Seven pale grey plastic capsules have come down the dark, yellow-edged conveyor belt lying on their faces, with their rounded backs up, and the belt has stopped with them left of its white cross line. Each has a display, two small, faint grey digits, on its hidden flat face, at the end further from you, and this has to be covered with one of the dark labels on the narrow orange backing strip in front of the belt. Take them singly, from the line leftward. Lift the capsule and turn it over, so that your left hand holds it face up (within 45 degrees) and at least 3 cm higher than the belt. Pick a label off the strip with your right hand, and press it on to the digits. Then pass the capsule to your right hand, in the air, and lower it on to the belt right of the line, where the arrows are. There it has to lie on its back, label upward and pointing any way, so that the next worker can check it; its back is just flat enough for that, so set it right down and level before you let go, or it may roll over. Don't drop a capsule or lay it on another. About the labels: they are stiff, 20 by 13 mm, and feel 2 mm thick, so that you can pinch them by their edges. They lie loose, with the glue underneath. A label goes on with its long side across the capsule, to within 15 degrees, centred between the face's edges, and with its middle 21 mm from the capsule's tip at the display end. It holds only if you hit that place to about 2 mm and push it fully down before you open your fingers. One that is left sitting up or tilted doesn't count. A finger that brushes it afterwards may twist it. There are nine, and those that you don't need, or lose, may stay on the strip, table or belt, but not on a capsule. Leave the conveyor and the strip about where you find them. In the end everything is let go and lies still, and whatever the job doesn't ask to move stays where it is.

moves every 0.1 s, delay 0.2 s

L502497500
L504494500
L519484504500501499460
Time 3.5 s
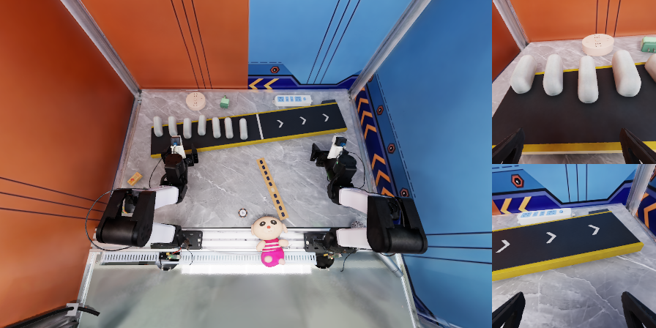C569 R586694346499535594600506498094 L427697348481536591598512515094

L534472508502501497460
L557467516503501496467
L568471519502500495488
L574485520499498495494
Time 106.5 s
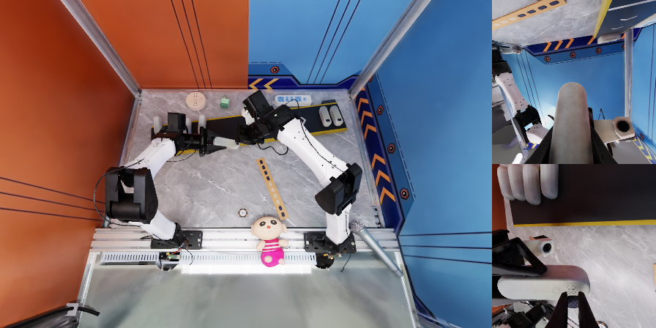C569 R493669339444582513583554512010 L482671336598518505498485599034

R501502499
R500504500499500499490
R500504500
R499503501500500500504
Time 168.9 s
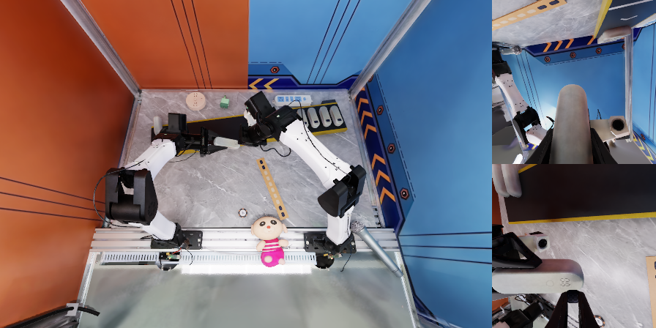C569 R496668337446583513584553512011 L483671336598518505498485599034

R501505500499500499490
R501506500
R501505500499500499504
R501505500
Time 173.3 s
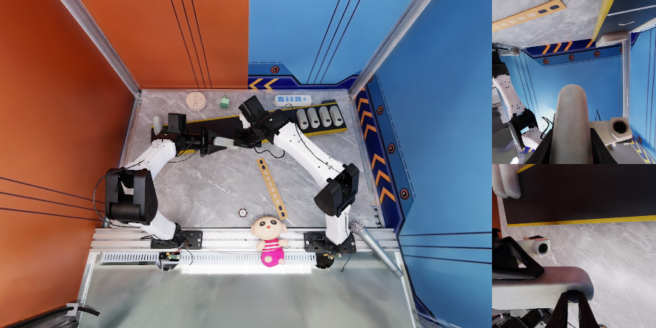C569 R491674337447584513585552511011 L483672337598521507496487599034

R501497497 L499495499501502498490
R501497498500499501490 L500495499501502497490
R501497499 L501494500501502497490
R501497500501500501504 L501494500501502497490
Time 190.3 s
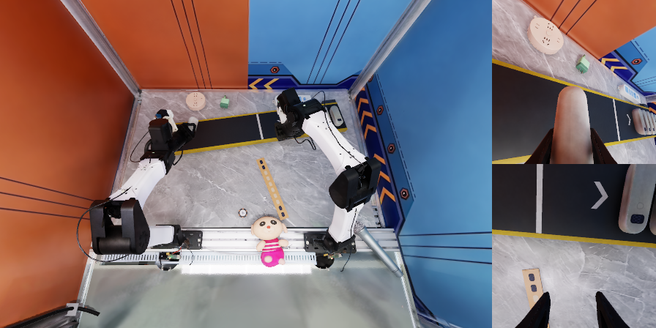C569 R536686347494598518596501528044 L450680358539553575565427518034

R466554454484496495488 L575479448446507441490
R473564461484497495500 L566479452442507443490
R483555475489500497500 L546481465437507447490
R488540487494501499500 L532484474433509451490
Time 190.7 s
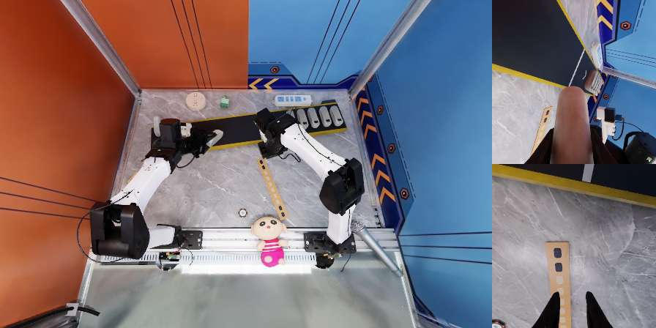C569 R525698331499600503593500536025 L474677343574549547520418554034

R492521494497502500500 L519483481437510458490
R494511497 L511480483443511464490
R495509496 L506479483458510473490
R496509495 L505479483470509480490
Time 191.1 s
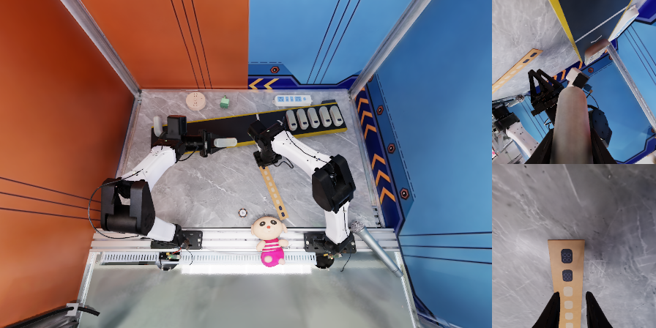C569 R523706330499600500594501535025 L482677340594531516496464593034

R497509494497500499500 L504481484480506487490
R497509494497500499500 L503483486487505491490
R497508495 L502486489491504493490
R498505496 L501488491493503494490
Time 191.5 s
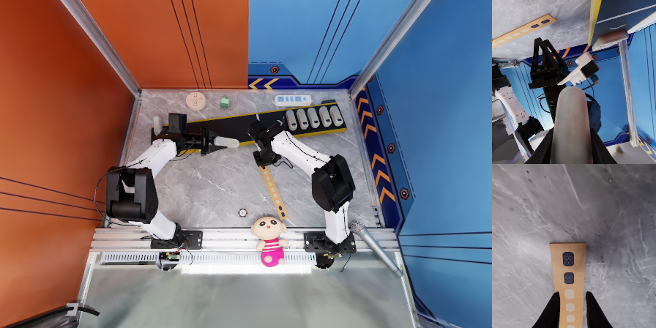C569 R522707329500600499594501535025 L483674338597523508497479598034

R499502498 L501489492493503495490
L501489492494502495490
L501491494495502496490
L500493495497501497490
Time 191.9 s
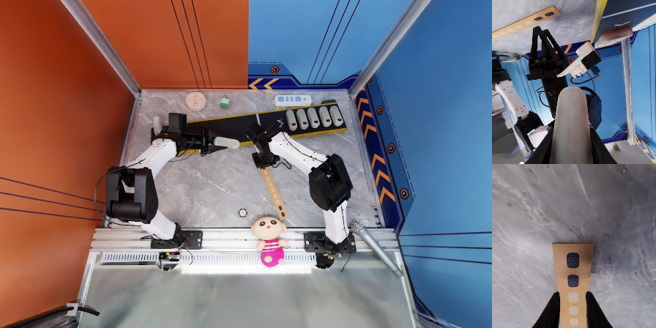C569 R521708328500600498594501535025 L483673337598520506497483599034

L500495496
L500497498
L500498499
L500498499
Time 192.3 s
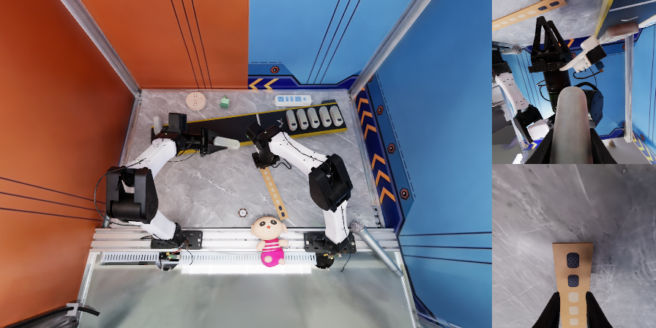C569 R521708328500600498594501534025 L483672336598518505498486599034

hold
hold
hold
hold
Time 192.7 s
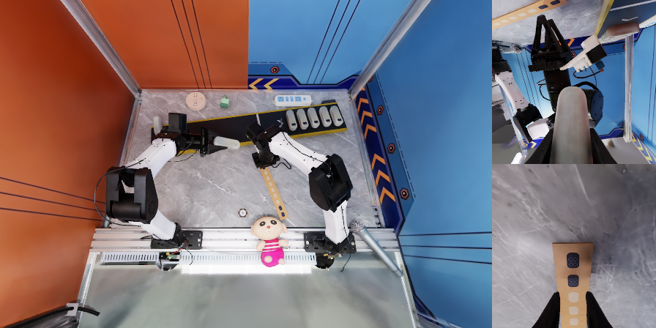C569 R521708328500600498594501534025 L483671336598518505498486599034

hold
L500502500
hold
hold
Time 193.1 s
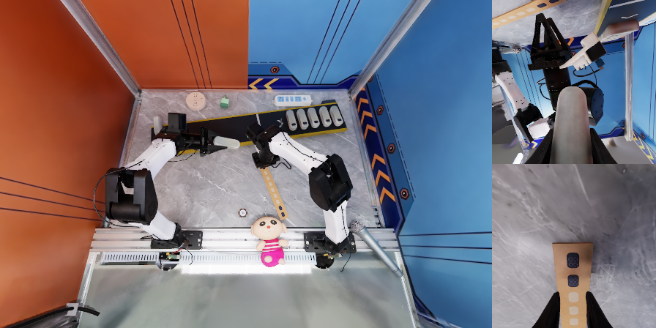C569 R521708328500600498594501534025 L483671336598518505498485599034

hold
R501502500
R501504500
R500509500
R499513501
R499514502
R499513502
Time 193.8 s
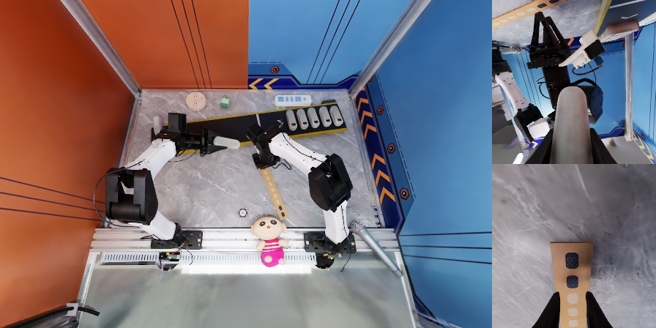C569 R522710328500600497594501534025 L483671336598518505498485599034

R498511502
R499511502
R499510501
R499509501
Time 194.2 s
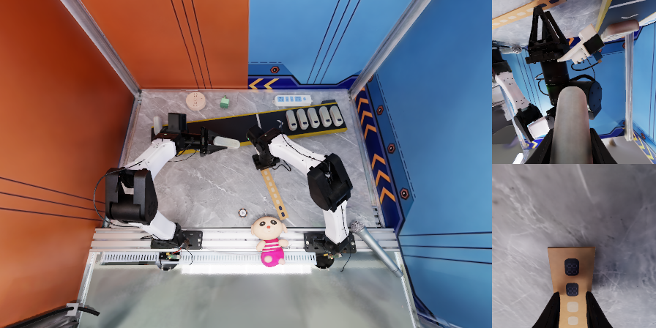C569 R522712328500600498594501535025 L483671336598518505498485599034

R500508501
R500507501
R500506500
R500506500
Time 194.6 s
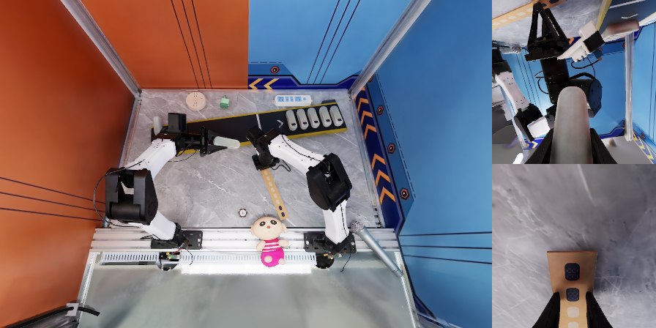C569 R522713328499600499594501535025 L483671336598518505498485599034

R500506500
R500505500
R500504500500501499492
R500504500499501499492
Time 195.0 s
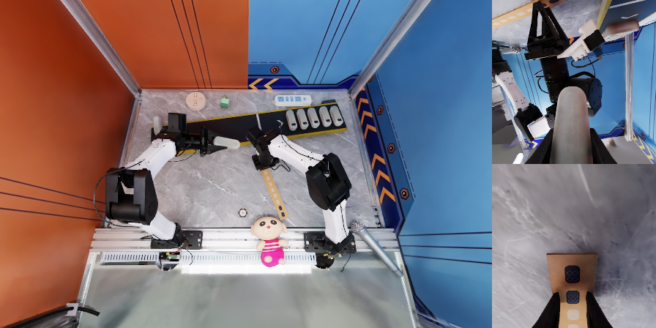C569 R522714328500600498594501535025 L483671336598518505498485599034

R500504499499500499492
R500504499
R500504499499500499494
R500505499
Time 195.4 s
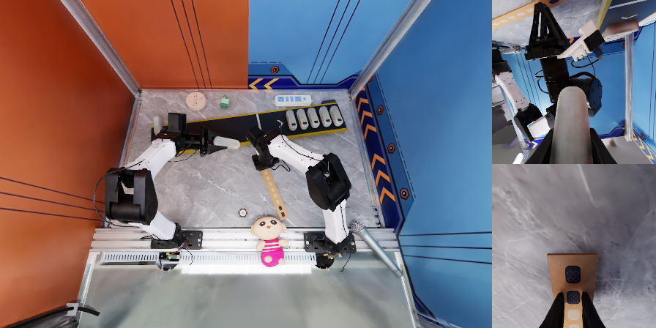C569 R521714328499600498594501534016 L483671336598518505498485599034

R500505499499500500495
R500505499
R501505499499500499495
R501505498
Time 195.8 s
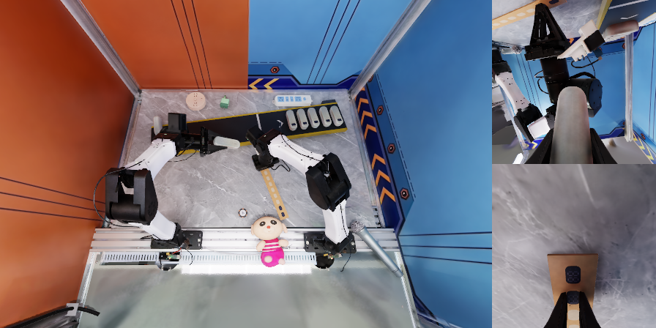C569 R521714328499600498594501534011 L483671336598518505498485599034

R502505498
R501505499
R501505499
R501500498
R501495498
R501486498
R502476497
R500464498500502503490
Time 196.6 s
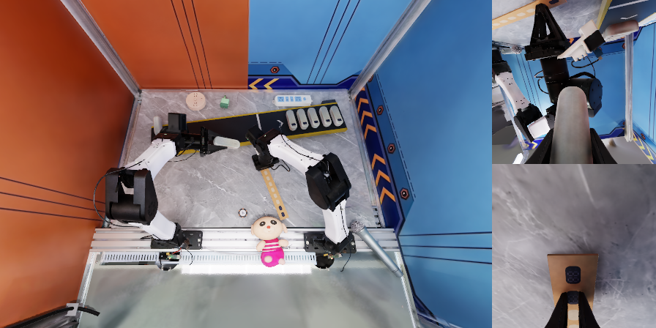C569 R521714328500600498594501534011 L483671336598518505498485599034

R497453501502503506490
R491438505504506513504
R487423508505508519500
R481412511507510524490
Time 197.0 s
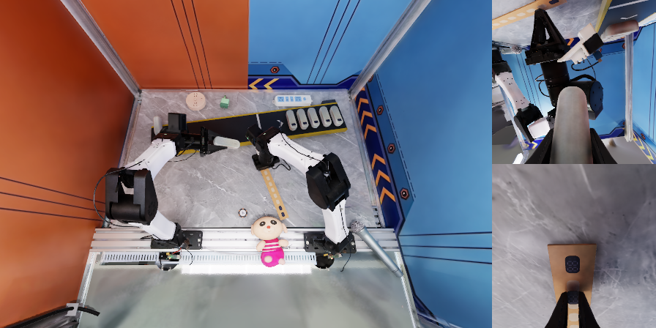C569 R521708327498600495595504532011 L483671336598518505498485599034

R479408513508512527490
R476412511507513528504
R473416509505512529500
R468419509505512529490
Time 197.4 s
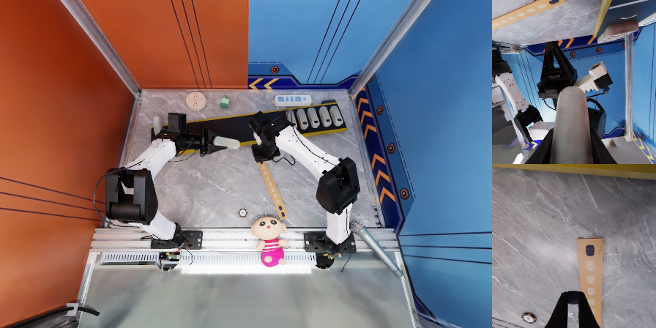C569 R514689331476597501595523523011 L483671336598518505498485599034

R465419511505512529490
R459427511506510525504
R454434512507508522500
R459456510506506516490
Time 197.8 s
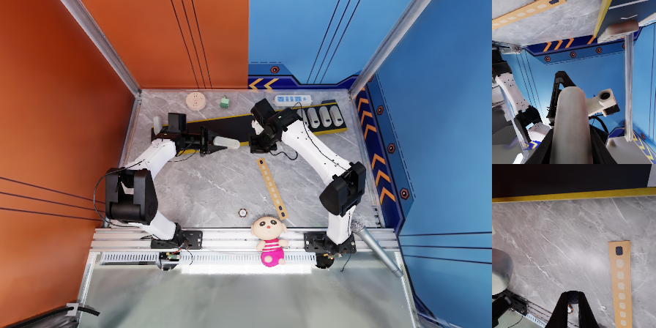C569 R506677334458591504590541512011 L483671336598518505498485599034

R466481506503503510490
R481494503501502506504
R490491505502502505500
R494480506505501506490
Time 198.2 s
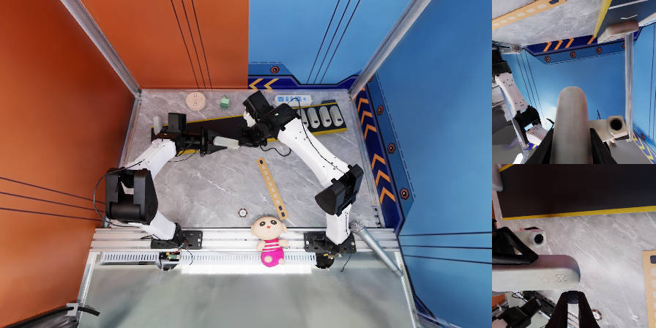C569 R495672335451587507587548509011 L483671336598518505498485599034

R495476505506501506490
R496477504506500506504
R496477504506500506500
R496477504506500506490
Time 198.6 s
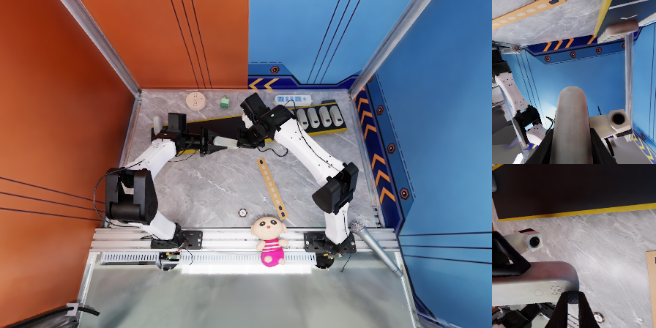C569 R495673335451587507587548508011 L483671336598518505498485599034

R497478504505500506490
R497478503505500505504
R497479503505500505500
R497480501504499505490
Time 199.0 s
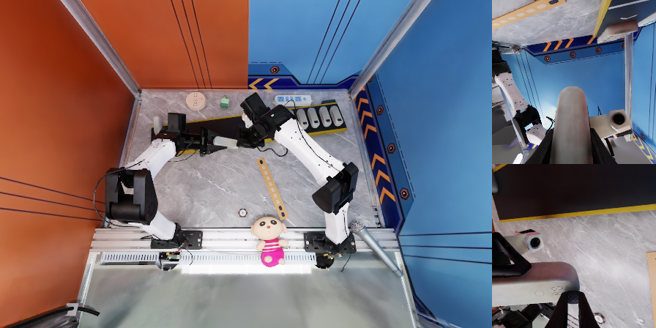C569 R495673336450586508587549508011 L483671336598518505497485599034

R497485501503499504490
R498490500502499503504
hold
R503508498498500497490
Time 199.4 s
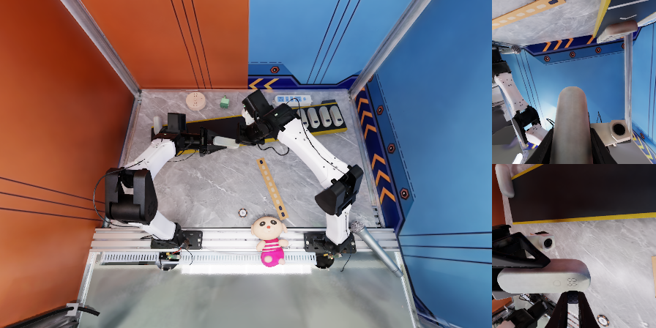C569 R493666337444582513583555512011 L483671336598518505497485599034

R504511498497500496490
R504510499498500496504
R503510499498500496500
R503509500498500497490
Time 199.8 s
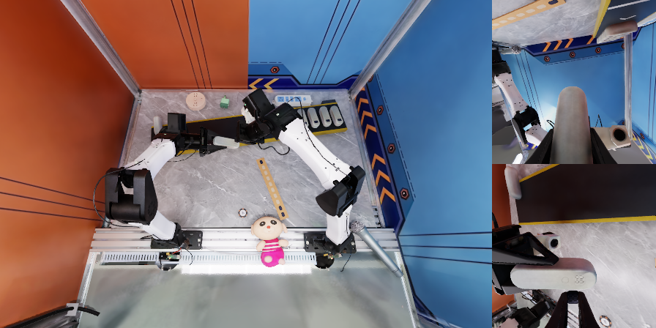C569 R493665336444582512583555511011 L483671336598518506497485599034

R502509501
R501509501499500498504
R501508502
R500507501499500498490
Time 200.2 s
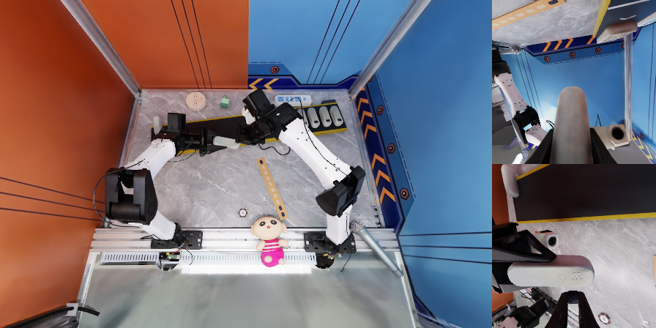C569 R494666336445583511584554511011 L483671336598518506497485599034

R500505501
R500502501500500500504
hold
R500497500501500501490
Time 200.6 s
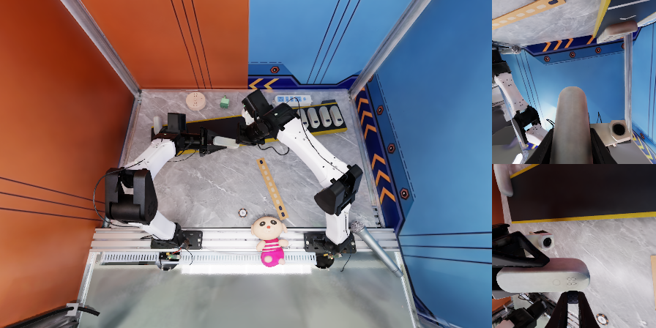C569 R494668336447584511585552510011 L483671336598518506497485599034

R500497500
R500497500501500501504
R500498500
R500498500501500501490
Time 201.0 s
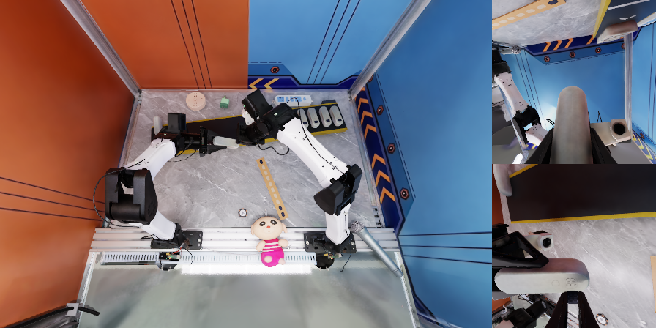C569 R494668336447584511585552510011 L483671336598518506497485599034

R500497499
R500496499500500501504
R500495499
R500495499501500501490
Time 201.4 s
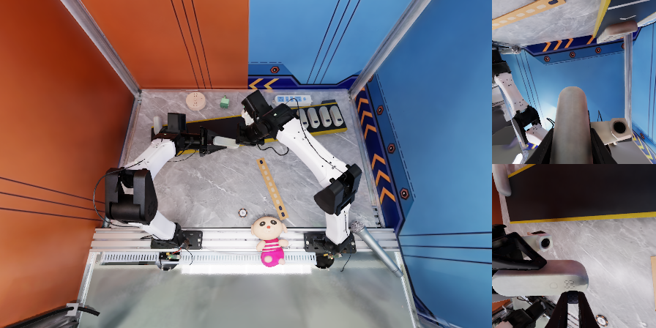C569 R494669337447584510585552510011 L483671336598518506497485599034

R499496499
R499498499501501501504
R498500499
R497502499
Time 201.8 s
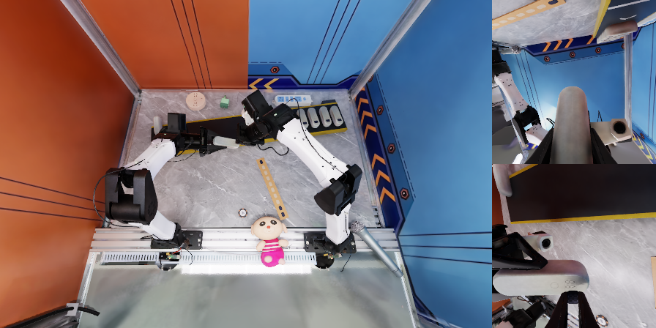C569 R494669337447584511584552511011 L483671336598518506497485599034

R497502500500501500490
R497502500
R498503499499501499504
R498503499
